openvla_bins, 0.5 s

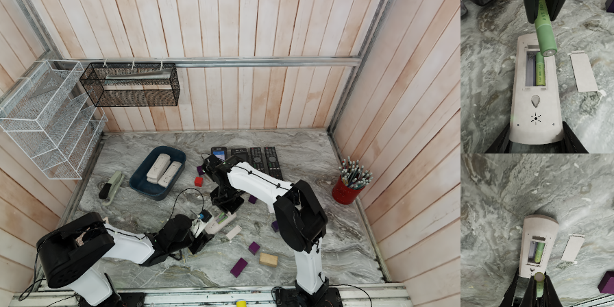R -18 202 886, -8 66 75, 76 53 -38, 9. L -84 284 907, 61 2 79, 63 60 -50, 49. Camera 891, -1 -64 -77

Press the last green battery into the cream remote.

125 138 140 125 138 134 6 128 128 128 128 128 128 115
